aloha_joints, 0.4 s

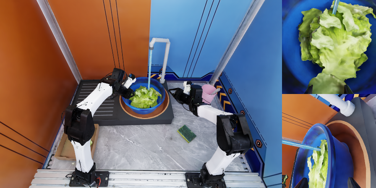R joints 6 101 58 17 -30 48, 479 -171 169, 73 58 -36, 5 -58 -82, 51. L joints -18 111 100 -46 17 14, 455 108 183, 40 -43 -81, -63 -77 11, 37. Camera -121 31 860, 65 1 -76, 1 -100 0
[-0.319, 1.939, 1.740, -0.810, 0.303, 0.251, 0.39, 0.112, 1.760, 1.018, 0.301, -0.517, 0.840, 0.55]

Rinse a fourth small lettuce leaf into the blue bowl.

[-0.380, 2.117, 2.003, -0.760, 0.277, 0.032, 0.37, 0.112, 1.760, 1.018, 0.301, -0.517, 0.840, 0.55]
